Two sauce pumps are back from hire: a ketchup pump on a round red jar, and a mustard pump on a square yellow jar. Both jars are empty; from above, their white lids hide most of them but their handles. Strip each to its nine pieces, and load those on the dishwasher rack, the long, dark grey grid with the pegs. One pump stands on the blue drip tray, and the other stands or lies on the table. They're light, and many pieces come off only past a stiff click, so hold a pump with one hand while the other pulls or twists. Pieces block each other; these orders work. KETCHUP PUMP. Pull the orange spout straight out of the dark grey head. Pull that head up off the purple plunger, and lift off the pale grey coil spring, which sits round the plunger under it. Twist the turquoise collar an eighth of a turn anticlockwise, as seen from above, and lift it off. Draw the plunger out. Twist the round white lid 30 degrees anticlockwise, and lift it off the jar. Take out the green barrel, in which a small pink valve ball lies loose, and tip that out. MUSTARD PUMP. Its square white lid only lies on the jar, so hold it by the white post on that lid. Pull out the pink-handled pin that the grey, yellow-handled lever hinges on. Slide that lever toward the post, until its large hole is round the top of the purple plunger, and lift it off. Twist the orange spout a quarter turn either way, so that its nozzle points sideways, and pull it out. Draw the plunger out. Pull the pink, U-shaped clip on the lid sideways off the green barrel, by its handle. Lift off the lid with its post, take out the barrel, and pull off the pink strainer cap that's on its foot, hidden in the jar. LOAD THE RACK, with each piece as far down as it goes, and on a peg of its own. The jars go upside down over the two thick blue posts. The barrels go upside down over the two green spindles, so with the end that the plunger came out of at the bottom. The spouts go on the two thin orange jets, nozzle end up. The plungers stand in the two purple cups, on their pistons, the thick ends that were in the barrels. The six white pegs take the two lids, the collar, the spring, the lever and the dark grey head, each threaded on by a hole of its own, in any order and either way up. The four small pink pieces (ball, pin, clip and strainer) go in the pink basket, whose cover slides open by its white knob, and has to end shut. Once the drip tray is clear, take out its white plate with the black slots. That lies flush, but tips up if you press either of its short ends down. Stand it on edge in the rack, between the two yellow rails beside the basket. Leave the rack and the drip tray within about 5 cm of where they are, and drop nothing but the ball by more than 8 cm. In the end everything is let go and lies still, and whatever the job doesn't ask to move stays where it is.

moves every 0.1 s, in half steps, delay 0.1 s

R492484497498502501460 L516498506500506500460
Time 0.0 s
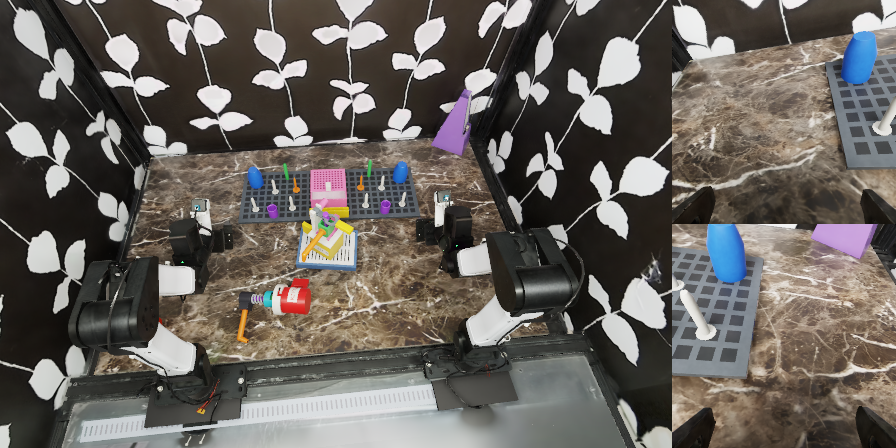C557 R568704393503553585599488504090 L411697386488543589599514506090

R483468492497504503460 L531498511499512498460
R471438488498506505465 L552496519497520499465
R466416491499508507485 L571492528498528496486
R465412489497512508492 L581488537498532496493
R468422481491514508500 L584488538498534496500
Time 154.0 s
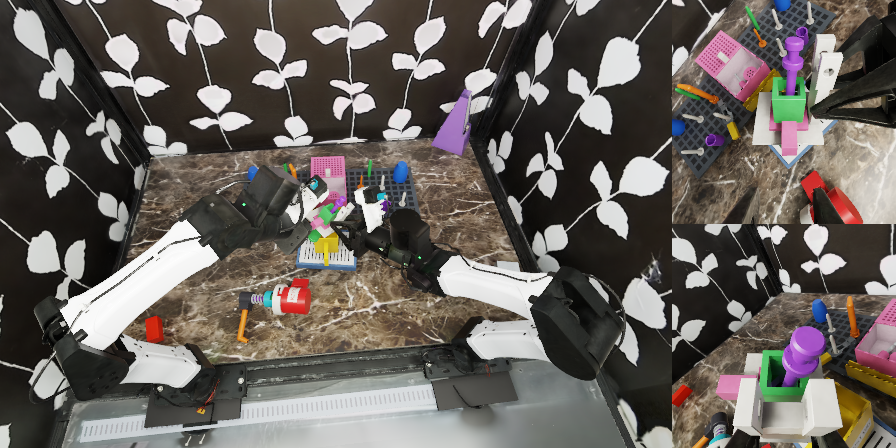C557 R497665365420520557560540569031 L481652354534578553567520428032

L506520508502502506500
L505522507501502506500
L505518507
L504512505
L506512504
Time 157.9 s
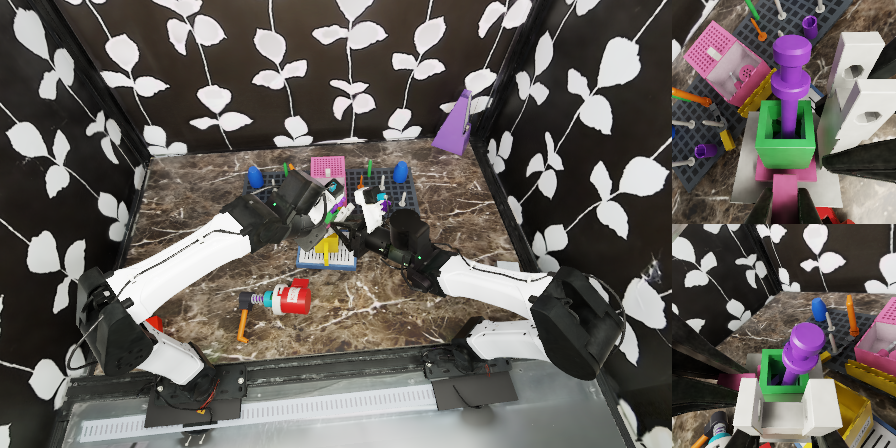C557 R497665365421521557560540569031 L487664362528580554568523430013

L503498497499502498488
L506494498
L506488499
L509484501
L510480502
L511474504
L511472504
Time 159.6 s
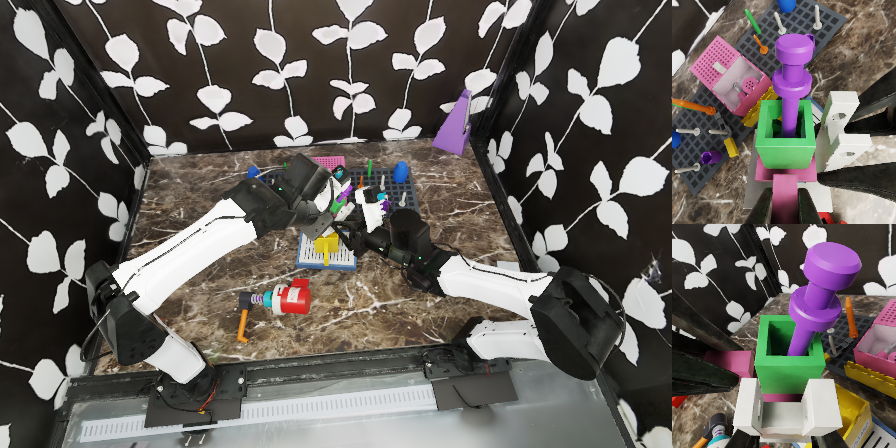C557 R498665365421520558560540569031 L491657364529580553568522430013

L508478499
L508478499
L509474501
L509474501
L507474501
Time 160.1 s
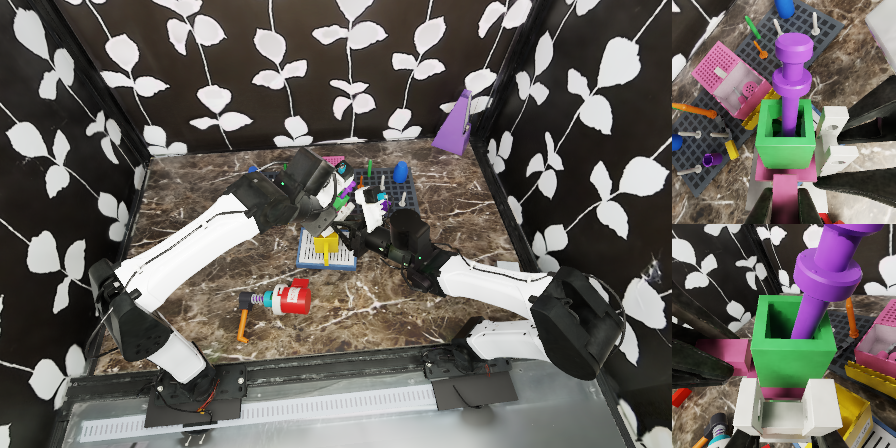C557 R498665365421520557560540569031 L492654364529580553568521430013

L506476499
L504482498
L504482498
L506480499
L507476501
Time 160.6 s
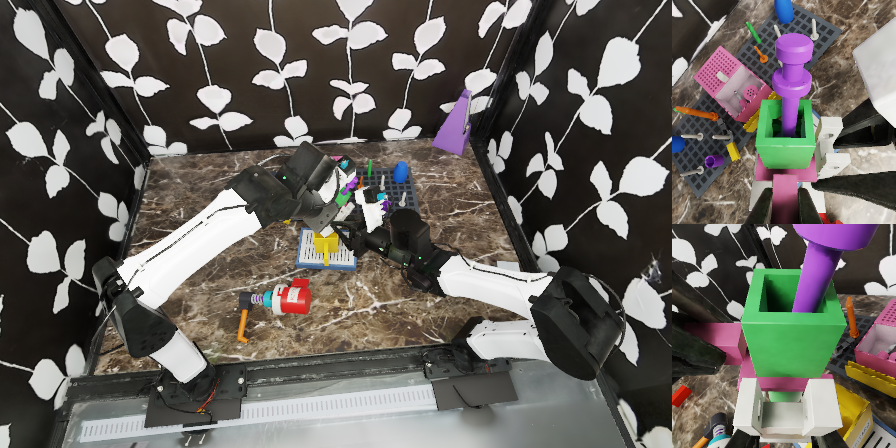C557 R497665365421520557560540569031 L493651365529580552568521430013

L507476501
L506476499
L506478499
L506478499
L504478498
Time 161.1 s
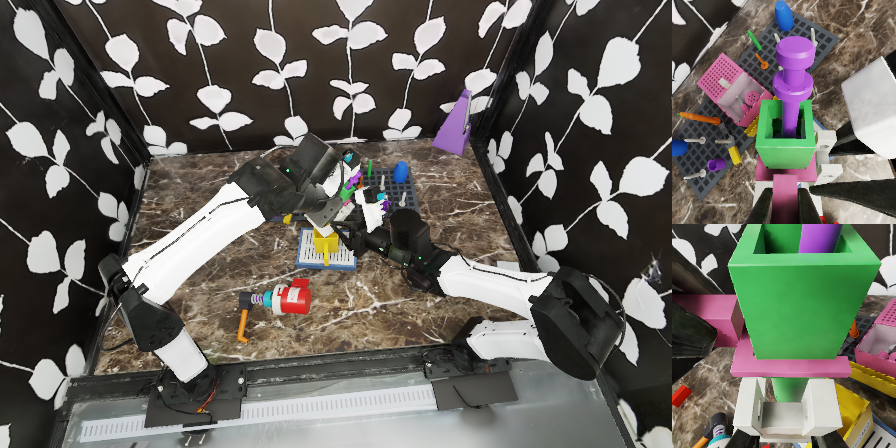C557 R497665365421520557560540569031 L495648365530580553568521430013

L501482497
L498486496
L498492496
L497494497
L498494496
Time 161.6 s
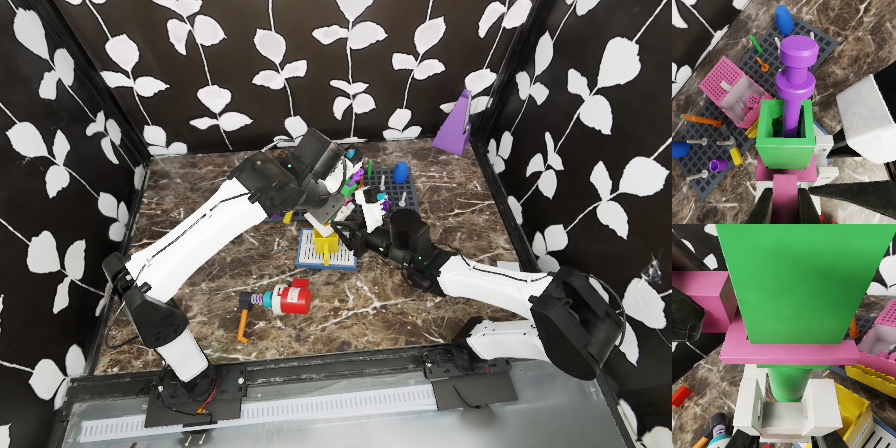C557 R497665365421520557560540569031 L496646366530580552568521430013

L498492496
L499492498
L499494498
hold
hold
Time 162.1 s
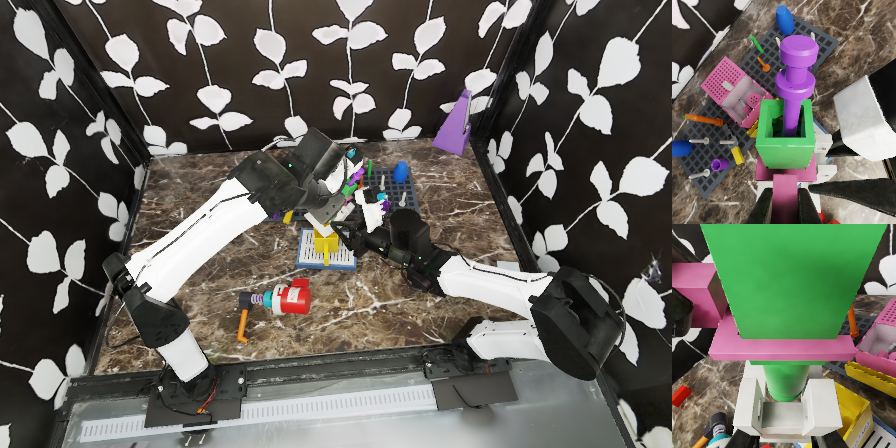C557 R497665365421520557560540569031 L496645365529580553568522430013

hold
hold
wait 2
R510498493
R520496485
R543494473
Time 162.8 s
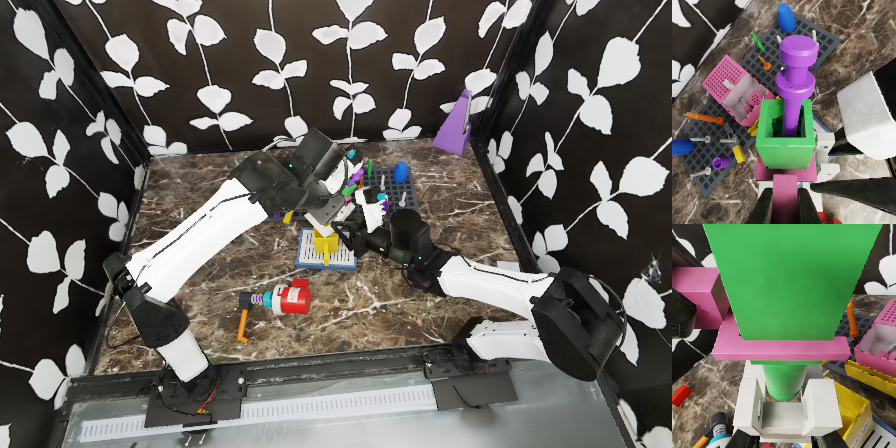C557 R498664364421520557560540569031 L496645365528580553568523430013

R563498464
R557506471
R561506476498500494490
R566506480 L494506501
R580504479 L493508499
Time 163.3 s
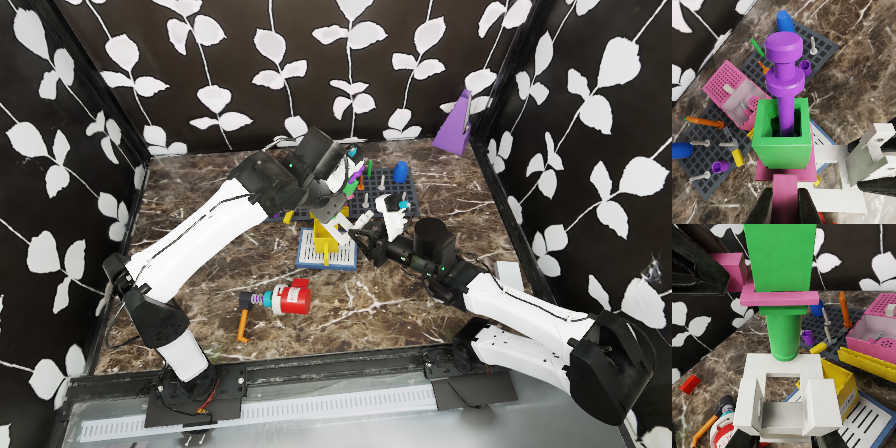C557 R509663358420521557560541569031 L497644365530579554568522430013

R556502484 L491508499
R548522495500494489490 L496504502
R550540509495492483490
R554546518494494481490
R541540530498490479490
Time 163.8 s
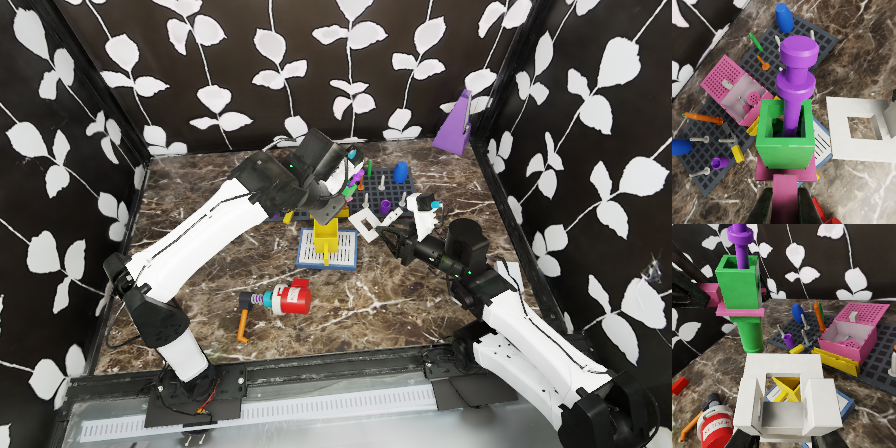C557 R525661359425519563565538566031 L496645365528580553568522430013

R526534541500486480490
R523528560504486479490
R517506549509488485490
R516494552515488485490
R519486559520490485490
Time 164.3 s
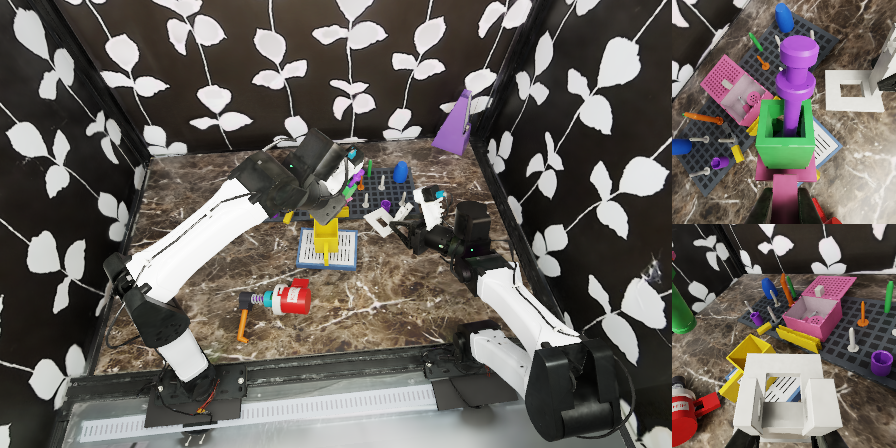C557 R532672369428533561569536563031 L496645365528580553568522430013

R529494577519492483490
R522494560518492486490
R520496561518492486490
R520494567519492483490
R528500586518494481490
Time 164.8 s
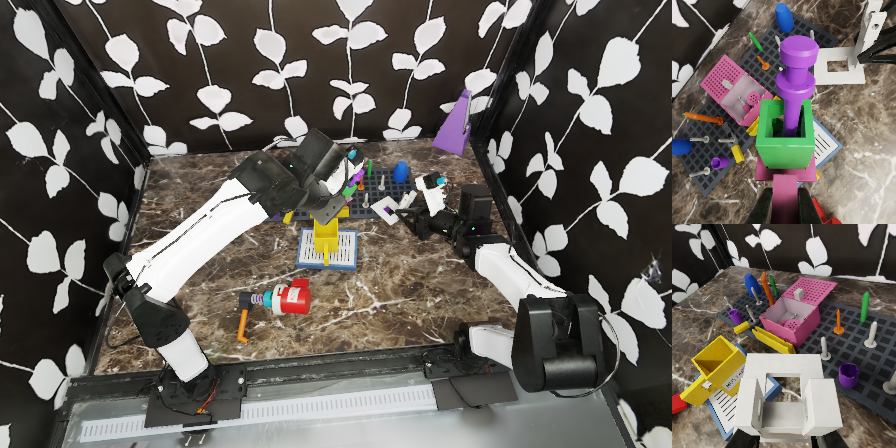C557 R538674381430537561571526566031 L496645365528580553568522430013

R521498565515494485490
R509500566515494485490
R499502572515494485490
R496506593514496483490
R498504571512498486490
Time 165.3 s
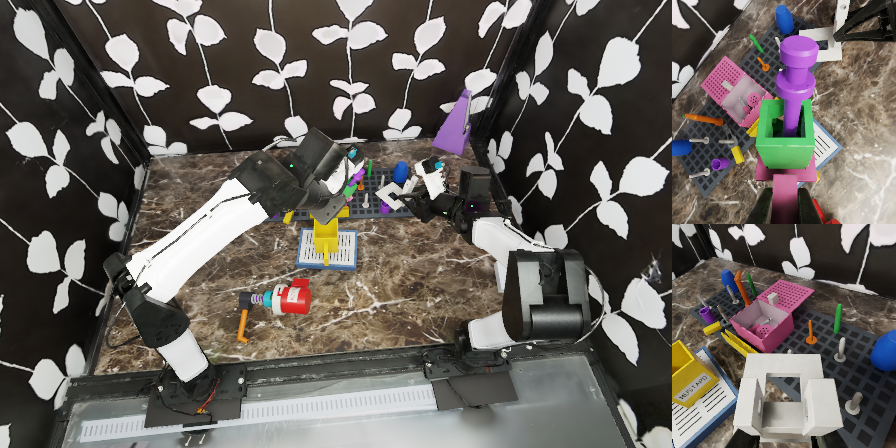C557 R541676394433541562572517567031 L496645365529580553568522430013

R491504571513498486490
R488506577513498484490
R485510596512500482490
R489510576511500484490
R492512569509500485490
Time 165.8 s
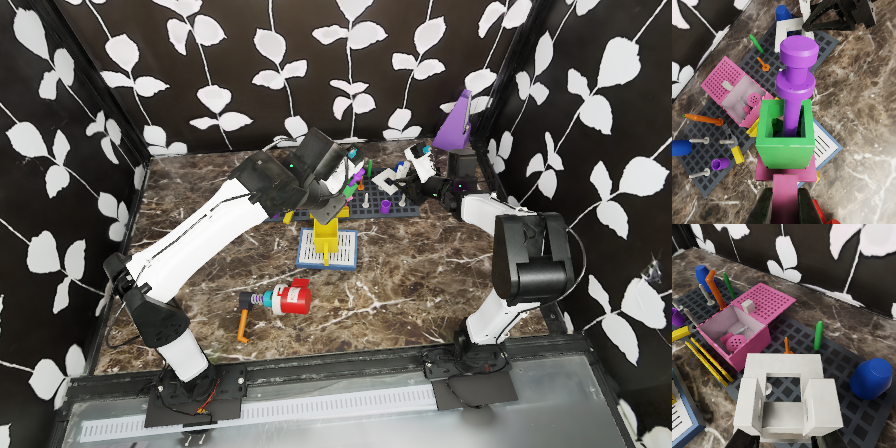C557 R539679409436544563573509568031 L496645365529580553568522430013

R493514564507500486490
R492518567507500486490
R492520558505500487490
R493520540502500490490
R495524528501500493490
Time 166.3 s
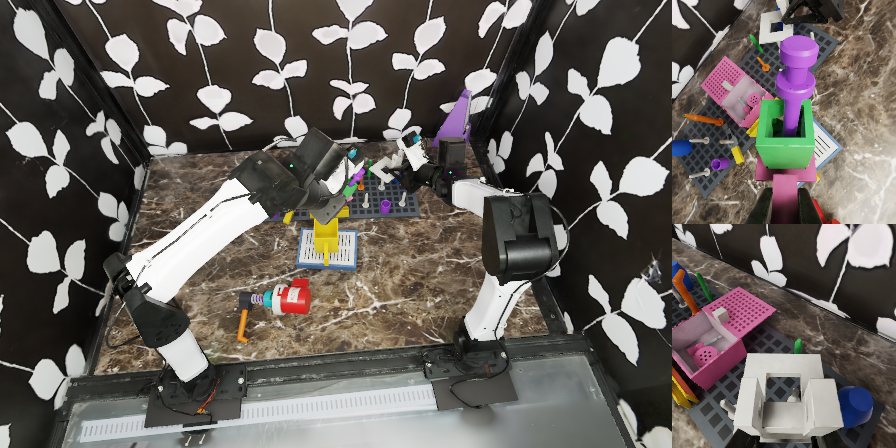C557 R538680419440546565574501567031 L496645365529580553568522430013

R496528521501498493490
R497530519
R495528519
R495520519505498496490
R495516519506498498490
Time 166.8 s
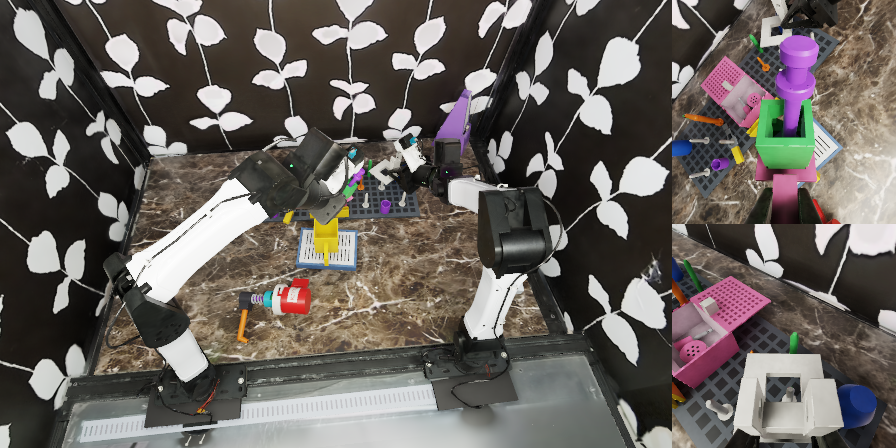C557 R538685422441549565574500567031 L496645365529580553568522430013

R495516518506498498490
R496514515506498498490
R495512513506498498490
R494510511
R496510511
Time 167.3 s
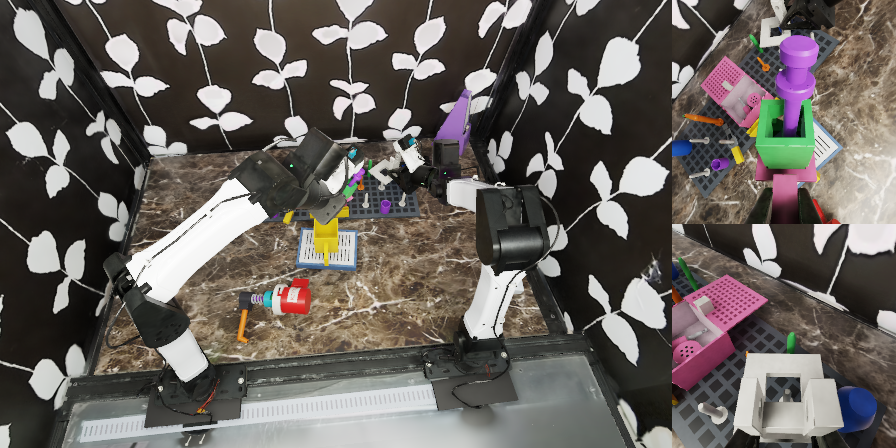C557 R537686423442548566574499567031 L496645365529580553568522430013

R495512509
R497514508
R497512508
R498504505
R498494505
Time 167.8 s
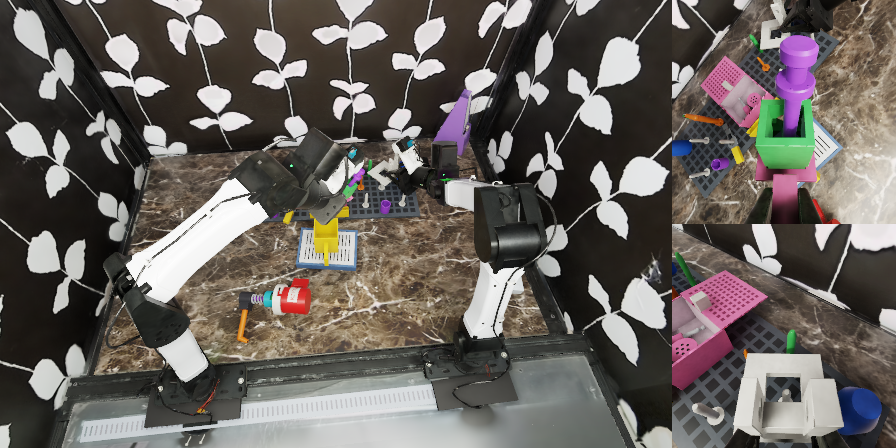C557 R537688424442548565574499567031 L496645365529580553568522430013

R500492504
R500492504
R499496503
hold
hold
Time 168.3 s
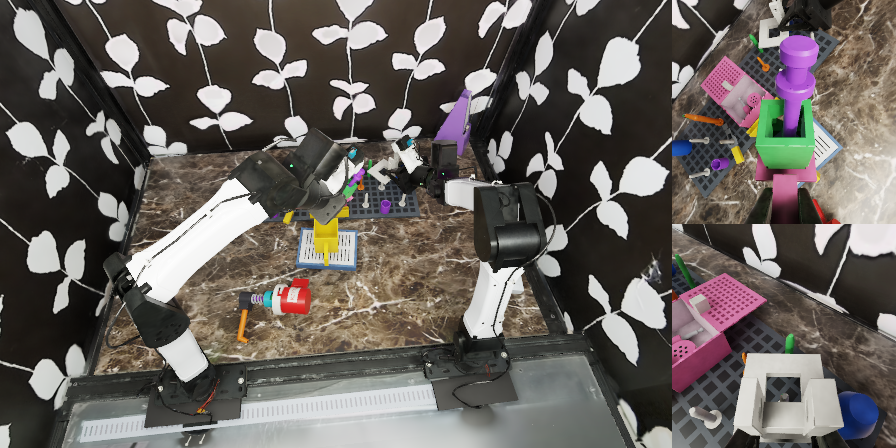C557 R537687424442547566574497568031 L496645365529580553568522430013

hold
R499506498
R498510496499500503490
R498524496500500504490
R498542494501502506490
R498562490498502505490
R499572487493500505490
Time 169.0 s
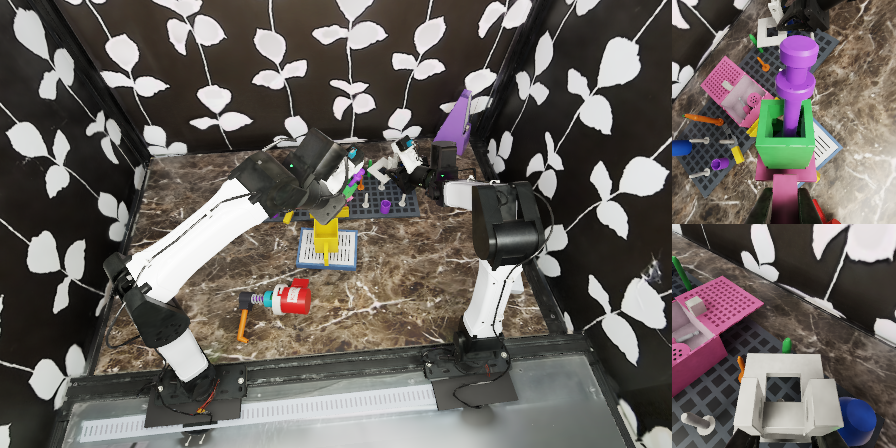C557 R537689425441545567574495567031 L496645365529580553568522430013

R498558490495500504490
R499544492
R500536489
R500534489
R499536487495500504490
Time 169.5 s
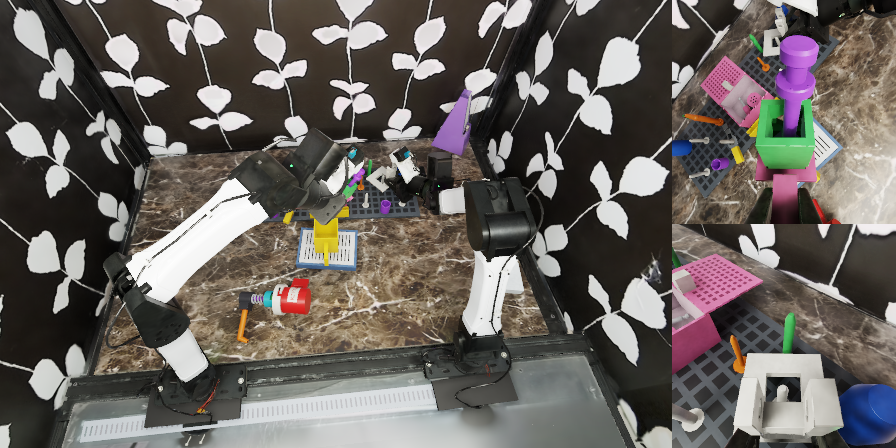C557 R537698426441545567574496567031 L496645365529580553568522430013

R498536486493500505490
R500532485493500505490
R499532483493500503490
R499532483493500503490
R499532483493500503490
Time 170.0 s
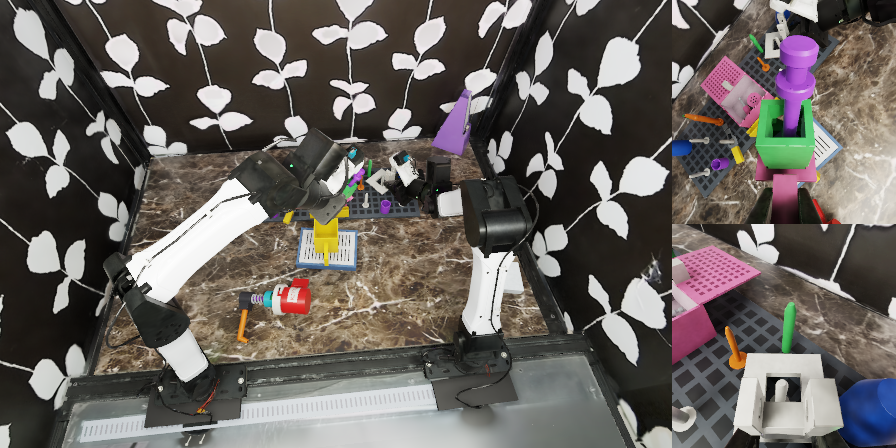C557 R537701426441544568574495567031 L496645365529580553568522430013

R499528483493500503490
R499524483491500504490
R499520483493500503490
R499520483491500504490
R499520483491500504490
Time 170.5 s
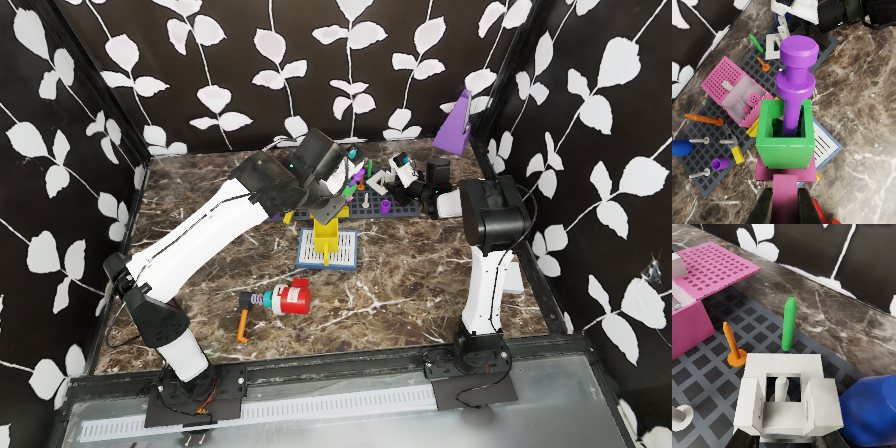C557 R537703426441544568574495567031 L496645365529580553568522430013

R498518486493500503490
R498512490494500502490
R498506494
hold
hold
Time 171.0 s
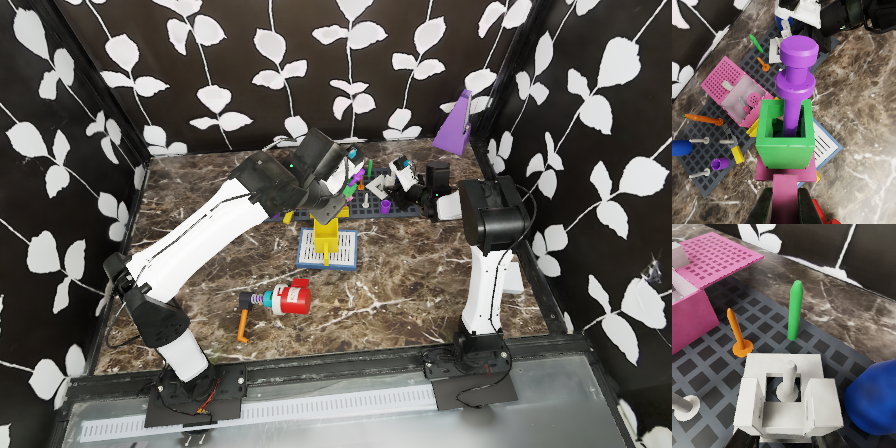C557 R537705424441546566574498567031 L496645365529580553568522430013

hold
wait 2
R501500502500500500514 L501500502501498493490
R501498502500500500512 L500500504502494488490
R501498502500500500510 L497496508504486474490
L497478512509478461490
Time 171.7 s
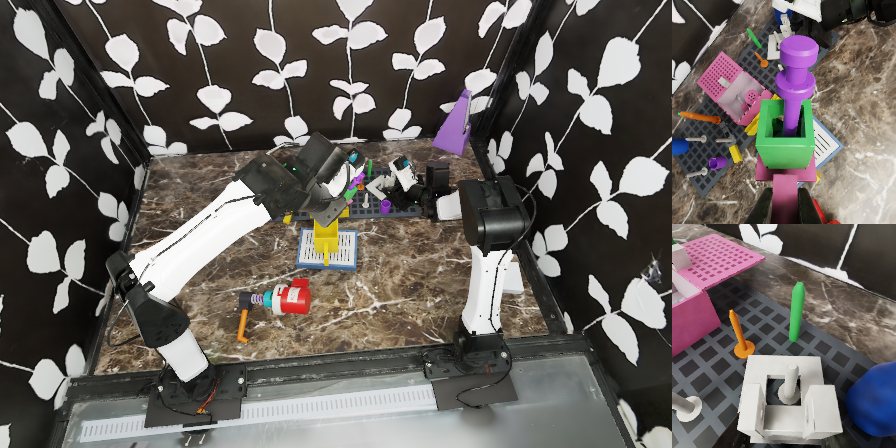C557 R536705424441545566574499567042 L496649365528581552568522430013

R508492494 L496462515513472449490
R514482487 L501448517518470440490
R527462471 L505446522519468437490
R535438459 L506448524517468438490
R532422462491504504513 L507448525517468438490
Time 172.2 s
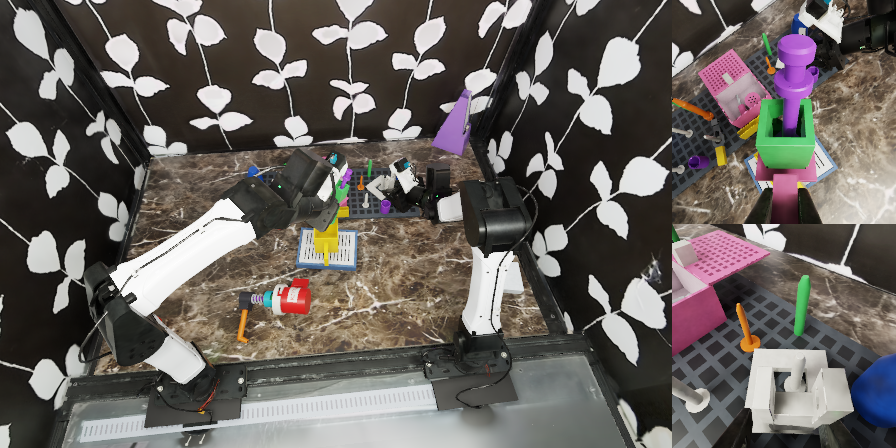C557 R537704421440546565574500568042 L494651367534572560582508443013

R517422469483506507513 L505448526519468437490
R495444469466508512507 L502446525519468437490
R484458472453510518500 L498440527521466437490
R479456476448514520500 L497436529521464437490
R472452475447514523500 L495436528521464437490
